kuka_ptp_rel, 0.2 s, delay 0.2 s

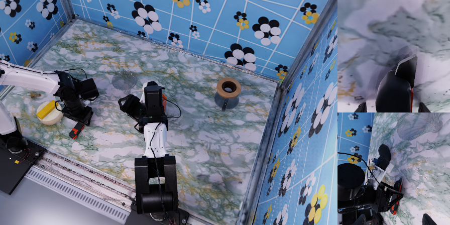R joints 28 73 40 -4 -37 44, 261 -55 166, 28 83 -48, 19 -54 -82, 55. L joints -40 94 50 -46 0 -39, 197 142 17, -2 1 -100, 0 -100 -1, 54. Camera -190 -422 1011, 49 21 -85, 40 -92 0

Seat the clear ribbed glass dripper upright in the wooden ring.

R: PTP_REL {A1 -1.05, A2 5.02, A3 8.55, A4 -8.54, A5 -0.11, A6 -3.30}
R: GRIP(55.5)
L: PTP_REL {A1 0.03, A2 -1.84, A3 2.86, A4 -5.05, A5 0.02, A6 0.03}
L: GRIP(54.5)
